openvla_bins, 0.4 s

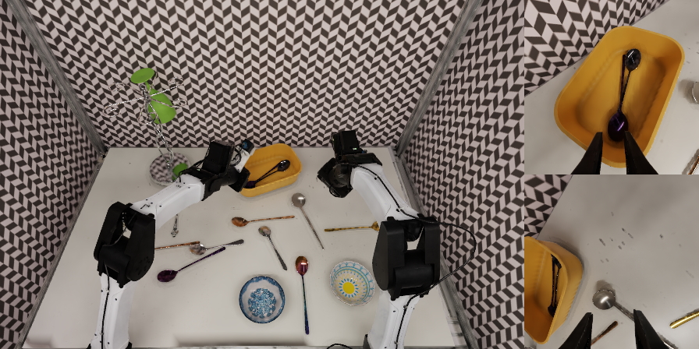R 205 24 950, -8 18 98, 70 71 -7, 39. L -58 -7 993, 41 -9 91, 79 54 -30, 20. Camera 889, 0 -62 -78

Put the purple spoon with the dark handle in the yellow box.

128 128 128 128 128 128 109 102 157 105 123 131 136 55
